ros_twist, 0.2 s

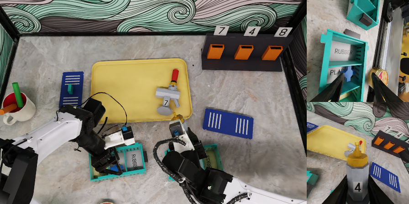R 259 -90 140, 89 6 -44, 21 -93 30, 40. L 180 112 63, -39 -55 -74, -78 -23 58, 65. Camera 3 2 901, 43 -1 -90, 0 -100 0

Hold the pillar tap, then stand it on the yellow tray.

right_twist: {linear: {x: -0.024, y: 0.000, z: 0.066}, angular: {x: 0.66, y: 0.25, z: 0.17}}
right_gripper: {position: 0.000}
left_twist: {linear: {x: 0.004, y: 0.001, z: 0.014}, angular: {x: 0.00, y: 0.00, z: 0.00}}
left_gripper: {position: 0.066}
